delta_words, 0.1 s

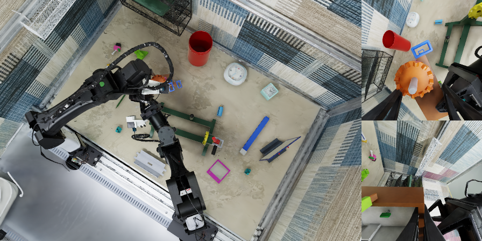R -146 945 274, -53 -21 82, -18 -92 -36, 9. L -107 909 300, 44 85 28, -9 35 -93, 73. Camera 1189, 0 98 18, 100 0 0

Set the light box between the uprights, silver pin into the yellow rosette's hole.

R left 2 down 6 tipnear 1 ccw 1 close 9 L right 3 up 6 away 3 tipaway 1 tipright 1 open 1
